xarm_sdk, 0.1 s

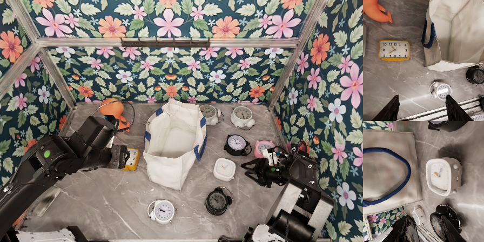R 260 -315 132, 42 72 -55, -27 -48 -84, 44. L 221 142 316, 52 -21 -83, -18 -98 13, 59. Camera -124 -57 900, 64 0 -77, 0 -100 0
right.set_servo_cartesian([259.6, -314.7, 132.0, -123.2, -0.6, -30.1])
right.set_gripper_position(409)
left.set_servo_cartesian([221.1, 142.1, 315.7, 171.1, -33.3, -5.4])
left.set_gripper_position(544)

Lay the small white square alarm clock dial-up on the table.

right.set_servo_cartesian([252.7, -311.8, 137.7, -123.4, 0.5, -29.6])
right.set_gripper_position(420)
left.set_servo_cartesian([221.0, 142.2, 317.7, 170.8, -33.6, -5.3])
left.set_gripper_position(554)
